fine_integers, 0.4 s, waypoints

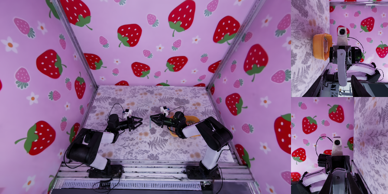R 304 13 163, 27 96 -2, -2 -1 -100, 21. L 277 92 160, 30 -95 -9, 2 -9 100, 45. Camera -104 52 895, 63 1 -78, 1 -100 0
30397,1310,16262,-15767,2314,-1951,2141,27708,9165,16032,16455,2465,2331,4471

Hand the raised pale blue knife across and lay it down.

30379,1297,16481,-15691,2243,-2020,0,26774,7725,16791,15661,2149,1889,4484
